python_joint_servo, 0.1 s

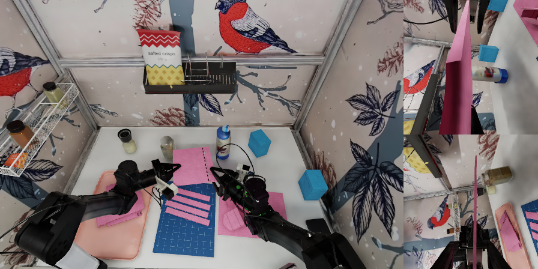R joints 27 76 25 46 -21 95, 321 -76 211, 67 74 -8, -15 3 -99, 41. L joints -19 93 35 54 41 84, 355 59 197, 49 -87 -7, -15 -1 -99, 3. Camera -86 -64 875, 67 4 -74, 4 -100 -2
right.servo_j([0.477, 1.323, 0.444, 0.799, -0.360, 1.661])
right.gripper.move(0.041)
left.servo_j([-0.337, 1.616, 0.612, 0.941, 0.724, 1.471])
left.gripper.move(0.003)

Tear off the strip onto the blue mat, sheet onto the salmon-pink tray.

right.servo_j([0.347, 1.501, 0.523, 0.872, -0.682, 1.628])
right.gripper.move(0.042)
left.servo_j([-0.337, 1.616, 0.612, 0.941, 0.726, 1.471])
left.gripper.move(0.000)
